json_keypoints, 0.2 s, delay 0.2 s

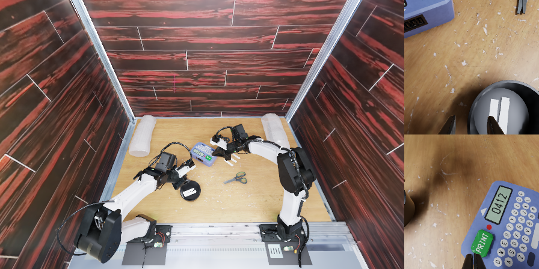R 359 -8 112, 5 81 -59, 98 -14 -11, 0. L 230 141 85, 27 -53 -80, -86 -51 4, 27. Camera -127 58 876, 63 0 -77, -1 -100 -1
{"right": {"points": [353.8, -105.1, 182.2, 349.5, -6.9, 112.6, 369.2, -9.6, 110.5]}, "left": {"points": [197.6, 204.5, 181.2, 210.2, 128.9, 85.8, 250.7, 153.1, 83.7]}}

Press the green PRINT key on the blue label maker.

{"right": {"points": [363.2, -84.7, 147.0, 360.0, 12.0, 75.3, 379.9, 10.3, 74.9]}, "left": {"points": [239.6, 190.2, 165.3, 273.5, 115.5, 74.5, 309.0, 148.1, 73.7]}}
